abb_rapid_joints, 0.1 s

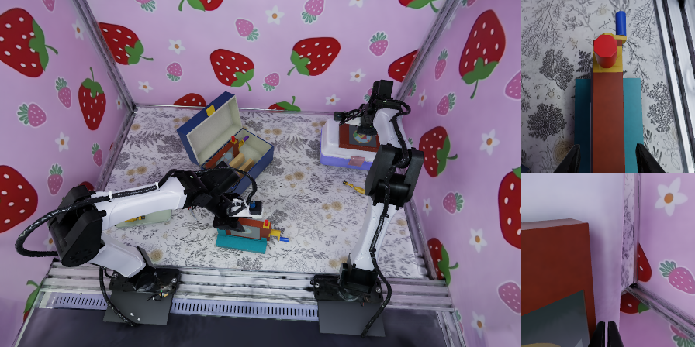R joints -9 123 109 -40 -2 -92, 551 -392 157, 59 -7 -80, 80 -10 60, 4. L joints -49 82 53 -37 22 43, 157 19 116, -5 -53 -84, -99 13 -2, 43. Camera -194 -42 911, 56 1 -83, 4 -100 1
T_ROB_R: MoveAbsJ [-8.9,122.7,108.9,-40.0,-1.9,-92.4], vmax, fine, tool0;
T_ROB_R: g_MoveTo 3.7;
T_ROB_L: MoveAbsJ [-49.3,81.9,53.4,-37.3,22.3,42.7], vmax, fine, tool0;
T_ROB_L: g_MoveTo 43.4;

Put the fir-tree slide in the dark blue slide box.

T_ROB_R: MoveAbsJ [-9.2,120.2,104.5,-38.9,-2.4,-93.0], vmax, fine, tool0;
T_ROB_R: g_MoveTo 3.6;
T_ROB_L: MoveAbsJ [-49.3,81.9,53.4,-37.2,22.3,42.7], vmax, fine, tool0;
T_ROB_L: g_MoveTo 43.8;
